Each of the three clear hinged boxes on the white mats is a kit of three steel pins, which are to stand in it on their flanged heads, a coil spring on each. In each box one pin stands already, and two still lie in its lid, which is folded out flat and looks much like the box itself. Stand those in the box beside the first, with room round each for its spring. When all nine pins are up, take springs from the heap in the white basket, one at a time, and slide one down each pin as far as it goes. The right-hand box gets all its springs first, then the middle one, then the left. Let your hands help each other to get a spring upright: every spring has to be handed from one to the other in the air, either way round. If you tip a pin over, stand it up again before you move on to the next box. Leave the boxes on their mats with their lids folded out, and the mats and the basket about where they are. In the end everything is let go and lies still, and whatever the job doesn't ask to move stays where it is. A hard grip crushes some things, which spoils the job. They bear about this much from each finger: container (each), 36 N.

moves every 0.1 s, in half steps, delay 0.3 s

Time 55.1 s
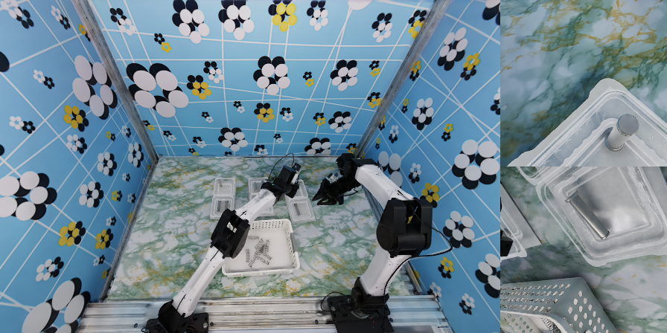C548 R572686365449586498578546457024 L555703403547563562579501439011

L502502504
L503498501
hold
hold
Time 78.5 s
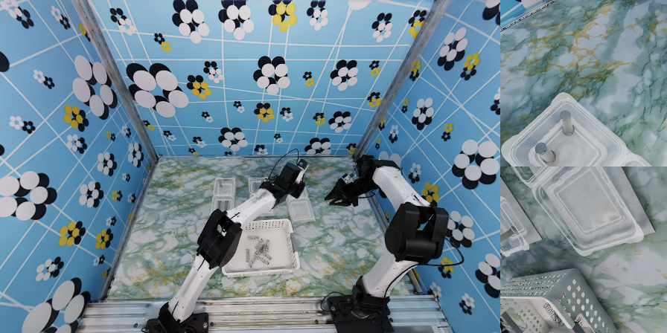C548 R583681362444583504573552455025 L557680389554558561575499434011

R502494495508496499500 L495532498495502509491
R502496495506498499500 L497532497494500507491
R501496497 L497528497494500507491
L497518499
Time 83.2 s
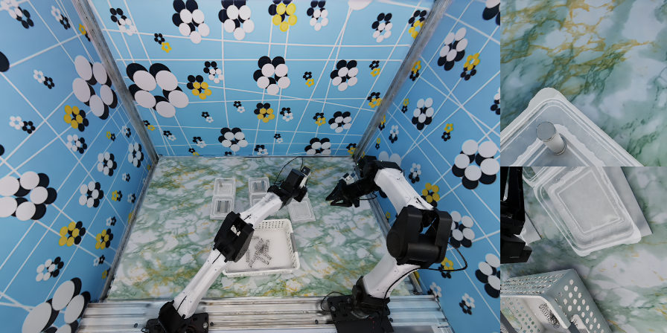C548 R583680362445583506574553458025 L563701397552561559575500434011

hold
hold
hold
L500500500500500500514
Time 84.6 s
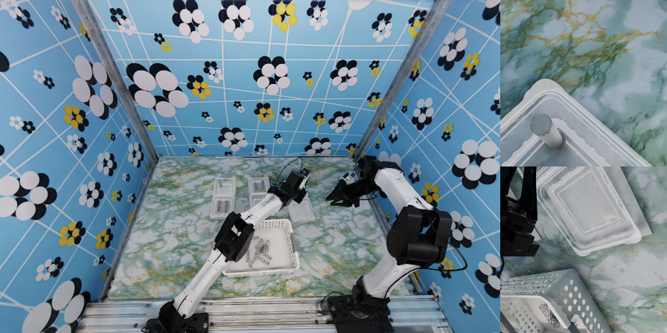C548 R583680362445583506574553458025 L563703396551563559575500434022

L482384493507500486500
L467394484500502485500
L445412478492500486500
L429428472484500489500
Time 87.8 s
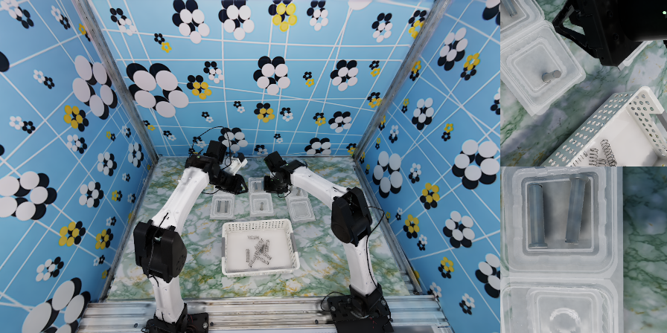C548 R525697388484594531599516503025 L497662366560578517574455449029

R463498531518494481500 L490464476499502494500
R473500523516494482500 L492464477499502494500
R483496521515496485500 L493468479499502494500
R488494518513496486500 L493466479499502494500
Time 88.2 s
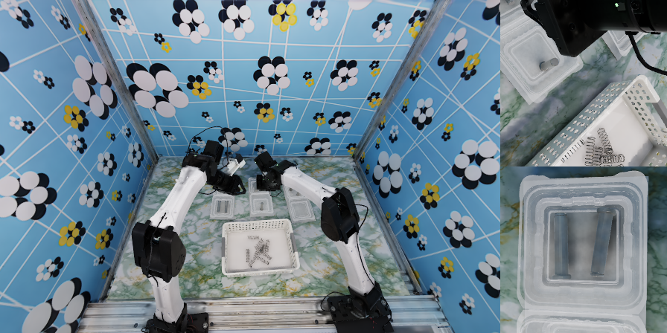C548 R518699393489592538599509507025 L495661364560579514573453450029

R487492521514498487500 L493464479501502493500
R485492520512496488500 L493466479501502493500
R483494516512496488500 L493468479501502493500
R483494516512496488500 L493468479499502494500
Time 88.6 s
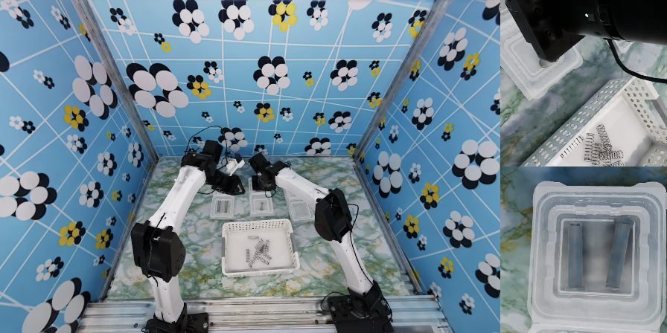C548 R516700395492591541599505509025 L494661363560579513573453450029

R488494512510498489500 L495466478499502494500
R492492512509498490500 L496466480501502493500
R498492510509500492500 L497468482501502493500
R500490509509500492500 L497470482501502493500
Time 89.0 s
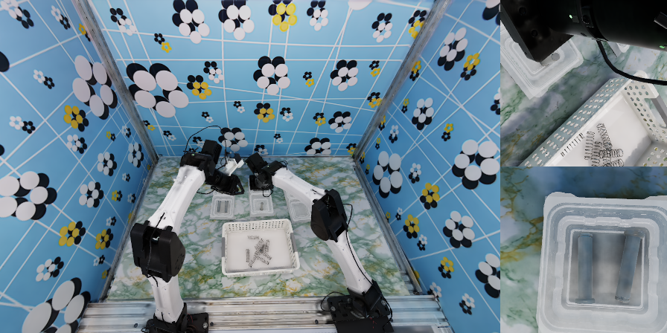C548 R514700396493590542599503510025 L493661363560579513573453451029

R499492507509500492500 L497472484501502493500
R499492507508500492500 L499480487
R496492506507498495500 L501490493
R498494505506500498500
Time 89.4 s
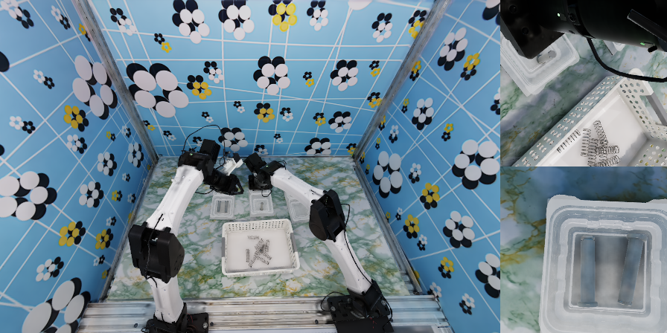C548 R513700396494590543599502510025 L493659362561578513572452450029

R500498504
R500498504 L501504502
L499504503
L499504503
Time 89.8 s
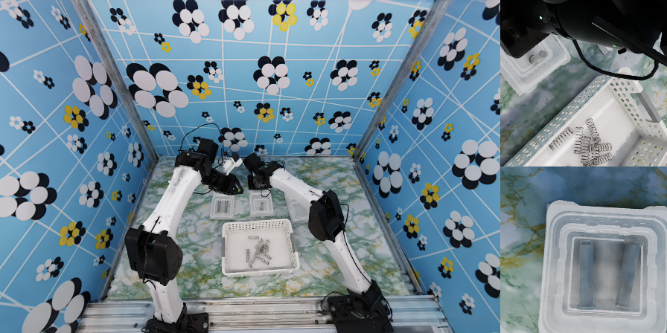C548 R513699397496589545599499511025 L493656360563577513571450450029

L499504503
L501504502
L499504503
L499504503
L499504503
hold
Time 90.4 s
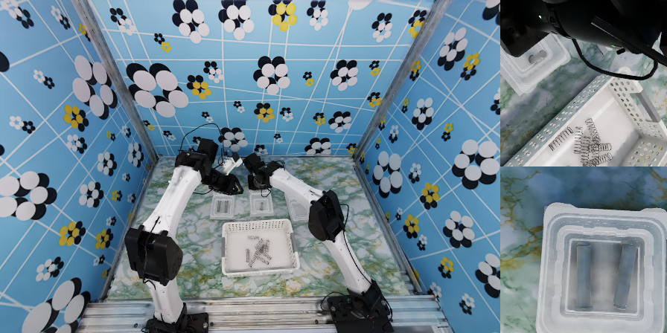C548 R513699397497589546599498511025 L493656360563577513571450450029

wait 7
R499512507
R499522513
R499540529
R501546537498502501500
R500538535
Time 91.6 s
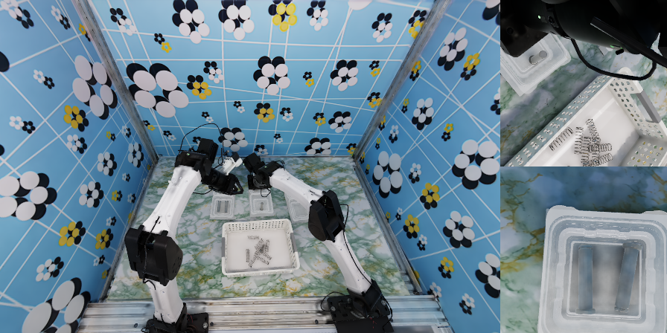C548 R513700398496589546599499511025 L493656360563577513571450449029

R506532530
R509526520
R506520519
R503518518
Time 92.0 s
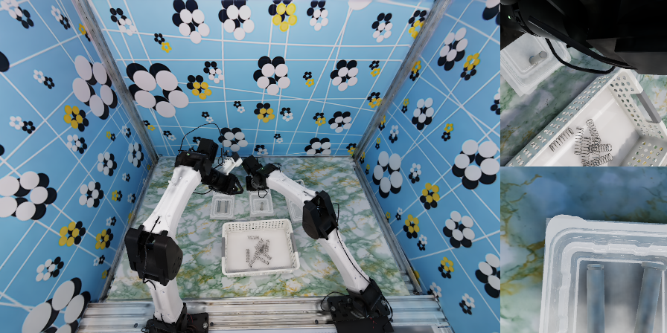C548 R511708402496589545599499510025 L493656360563577513571450449029

R503516516
R505514515
R506512513
R506508513
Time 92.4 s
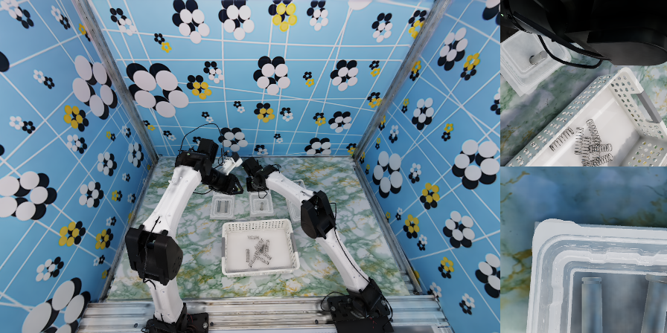C548 R512712403497589545599499510025 L493656360563577513571450450029

R507508510
R508512509
R508510508
R508510508
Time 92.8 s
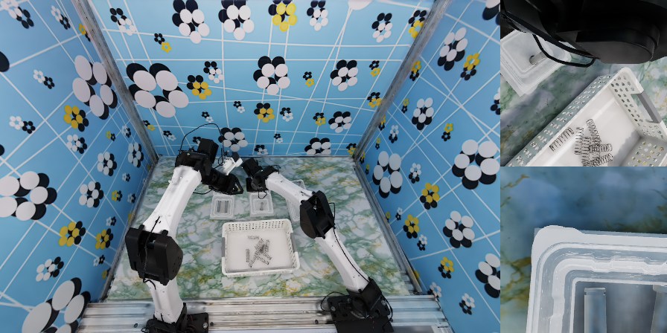C548 R511714404496589545599499510025 L493656360563577513571450450029

R509508507
R509506507
R509504507
R509504505
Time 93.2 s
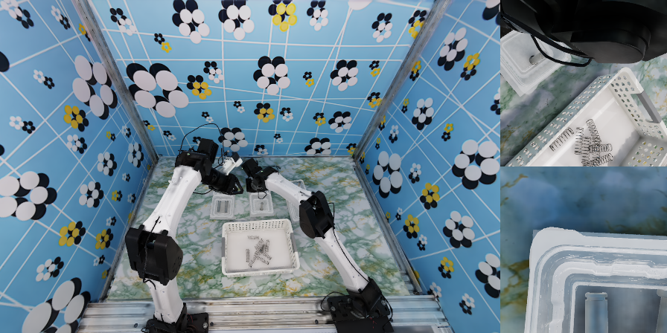C548 R511715405496589546599499510025 L493656360563577513571450450029

R509504505
R509504505
R509502505
R505502502
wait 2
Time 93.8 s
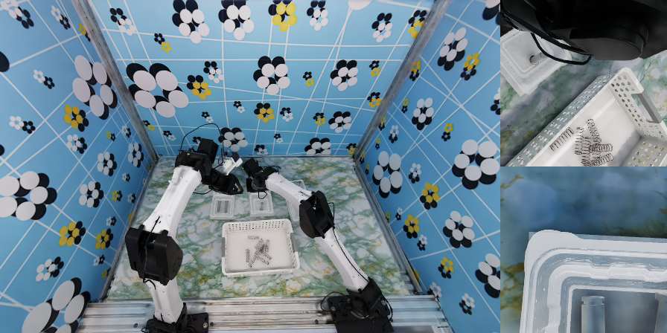C548 R512715405496589545599499510025 L493656360563577513571450450029

hold
R499500498500500500475
R499500498500502500475
R499500498500502500490
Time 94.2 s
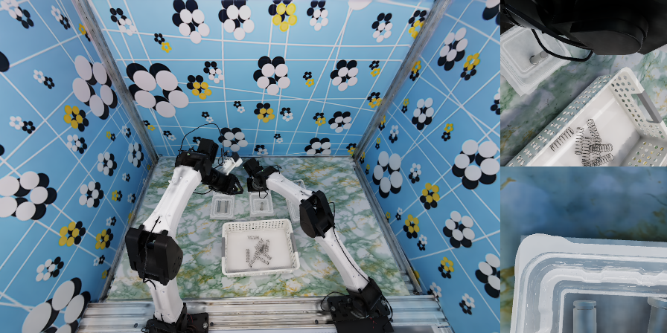C548 R512715406496589545600499510025 L493656360563577513571450450029

R500500500500502500490
R502500499500502500490
R503492501
R501486502503500501490
R500466504505500502490
R496448506509500505490
R495418509513500510490
R494388511516500513490
R493386509516500513490
R491368504523498518490
R492362497528496520490
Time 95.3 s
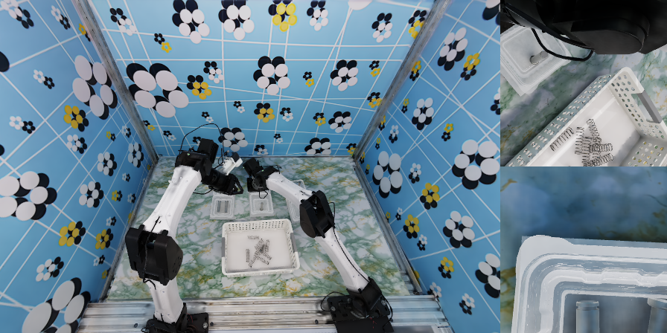C548 R512714406496589546600500510011 L493657360563577513571450450029

R494386496525496518490
R487392490532490523490
R481404482538484527490
R484418459543478529490
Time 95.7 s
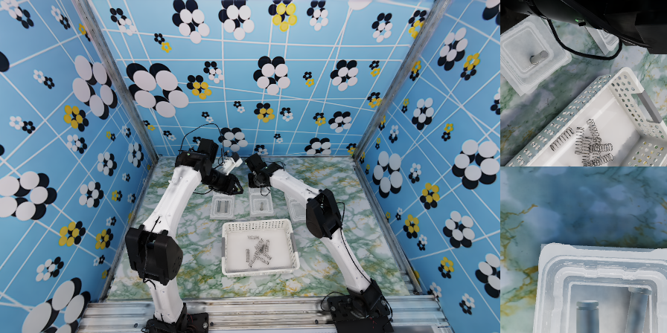C548 R513701405491585552599504510011 L493657360563577513571450450029

R471402463552476534490
R462388468559474540490
R459380472562472543490
R465382469563472545490
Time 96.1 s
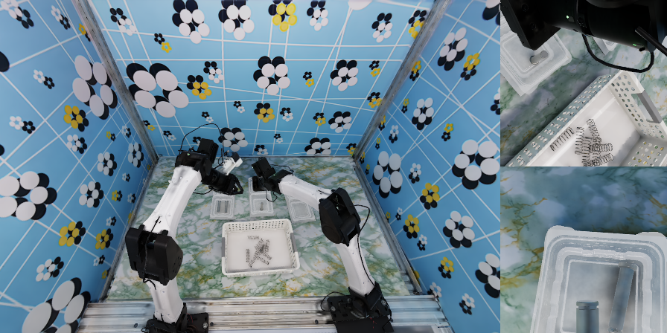C548 R516700398484580558598509516011 L493657360563577513571450450029

R468384466562472543490
R469384463562472543490
R469382459562472543490
R471378454562472543490
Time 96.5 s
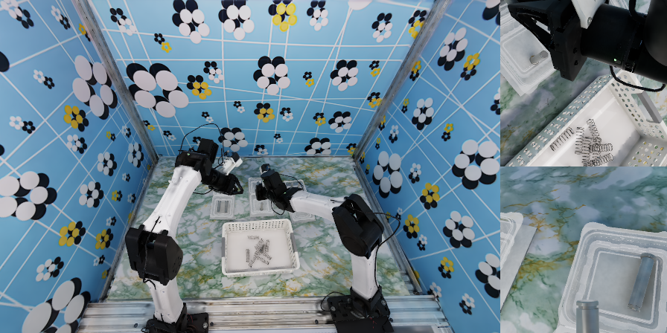C548 R515695390466564569594517530011 L493657360563577513571450450029

R474378450563472545490
R477376447563472545490 L511504506
R481378445562472543490 L518510512
R482386458551478537490 L518510512
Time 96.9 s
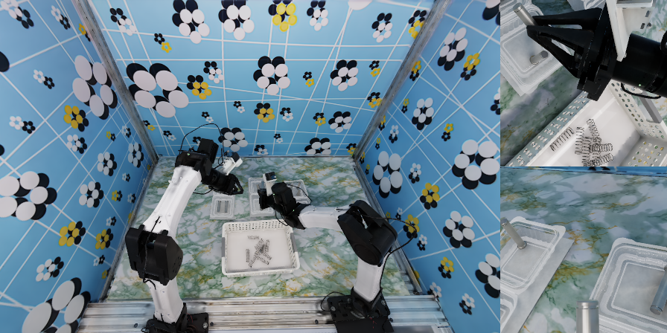C548 R514690382449541576586522546011 L493657360563577513571450450029

R484390463547480532490 L526510515
R488400466541484528490 L531506515
R493418464534484524490 L536506517
R493432464530486520490 L531504517
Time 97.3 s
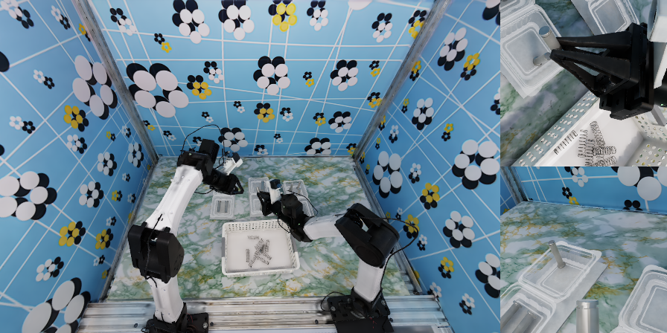C548 R512683376437519576578524558011 L493659362562577512571450450029

R493440468527488517490 L527498517
R494450472523490514490 L524490516
R495460474519490514490 L524486516506500498500
R496468476517492510490 L524488516
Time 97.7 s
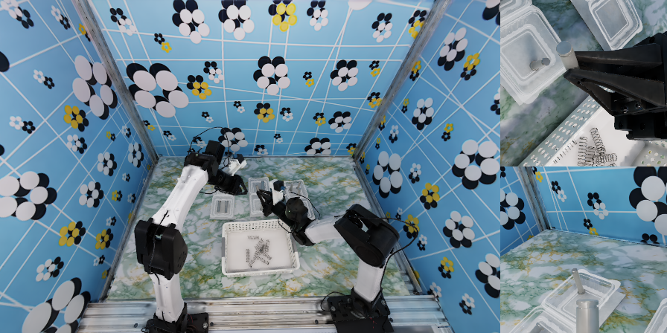C548 R512677374433507574573523564011 L497663364562578511571450451029

R496474476515492509490 L524490516
R497476477512492508490 L520490511
R496478480511494506490 L517486508
R497482482509494505490 L514482507
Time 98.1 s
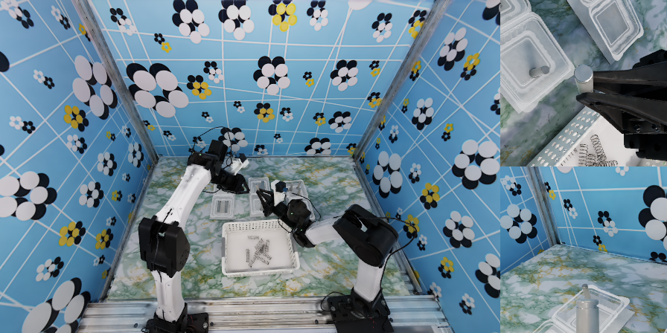C548 R512674372431499572571522567011 L499664366562578511571450450029

R497484484508496503490 L513482505
R497488484506496504490 L513482505
R496488486506496504490 L512484503
R497488488505496502490 L511486504
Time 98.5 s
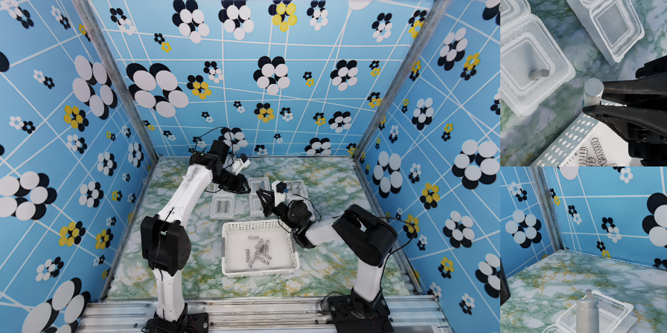C548 R512673371430497572570522568011 L500664366562578511571450450029

R499488494 L505492502
R500494496
R501494497
R500494500
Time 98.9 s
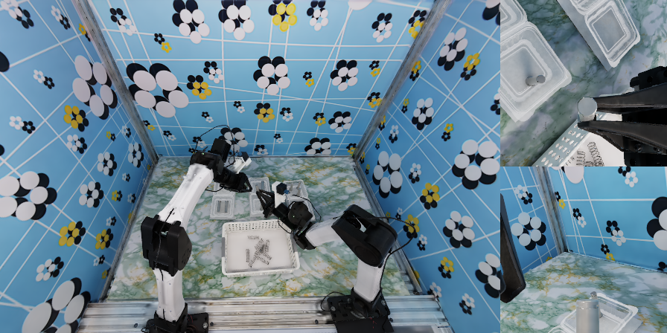C548 R511672370429495570568521570011 L501662367563577512571450449029

R500494500
R500494500
R500494500
R500494500
R500494500
R500494500
R500494500
R500494500
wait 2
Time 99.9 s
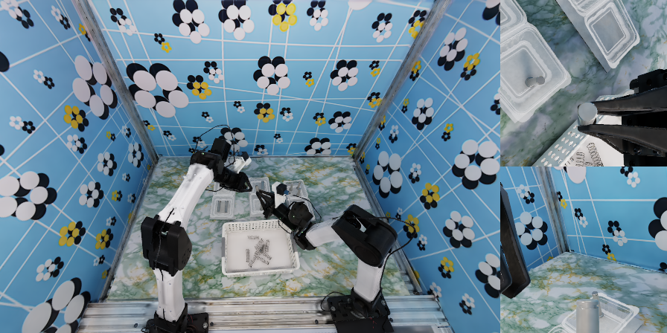C548 R511672369429495570568521570011 L501662367563577513571450450029

hold
hold
hold
hold
